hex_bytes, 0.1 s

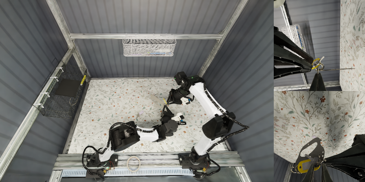R 219 685 424, -40 92 0, -6 -3 -100, 13. L 198 705 401, 6 2 100, -13 99 -1, 2. Camera 900, 0 79 61, 100 0 0

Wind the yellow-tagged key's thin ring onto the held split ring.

80A8038027FA80B7FADB67FE8037FA800800800FFF
